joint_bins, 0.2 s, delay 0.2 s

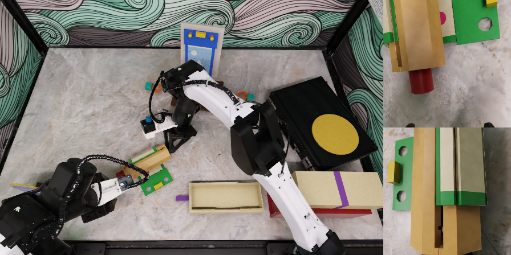R joints 38 153 139 -91 -36 -81, 299 50 41, -53 34 -78, 81 47 -34, 24. L joints -31 42 22 -41 -2 39, 163 207 63, 42 -23 -88, -87 -38 -32, 55. Camera 11 -5 708, 47 -1 -88, 0 -100 1

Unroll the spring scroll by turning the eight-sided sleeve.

128 130 131 126 129 127 0 107 130 124 130 109 114 152
